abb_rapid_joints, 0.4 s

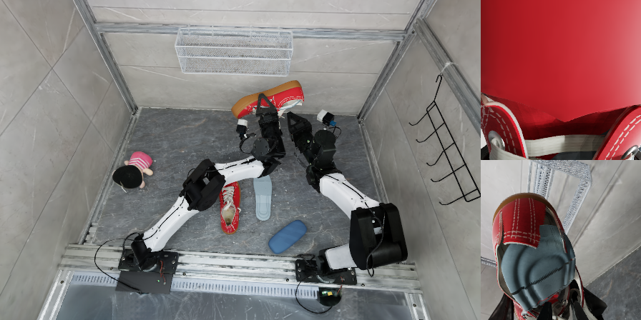R joints 14 81 45 39 -11 72, 432 -162 309, 90 42 6, 19 -27 -94, 17. L joints -52 147 118 77 -60 -62, 483 -68 324, 88 28 37, -43 17 89, 86. Camera -174 -27 938, 56 3 -83, 6 -100 0
T_ROB_R: MoveAbsJ [14.5,81.2,45.4,39.4,-10.6,71.6], vmax, fine, tool0;
T_ROB_R: g_MoveTo 17.5;
T_ROB_L: MoveAbsJ [-51.5,147.1,118.5,77.0,-59.8,-62.4], vmax, fine, tool0;
T_ROB_L: g_MoveTo 85.5;

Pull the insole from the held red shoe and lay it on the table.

T_ROB_R: MoveAbsJ [11.9,91.2,41.0,68.1,-17.8,72.9], vmax, fine, tool0;
T_ROB_R: g_MoveTo 18.0;
T_ROB_L: g_MoveTo 45.0;
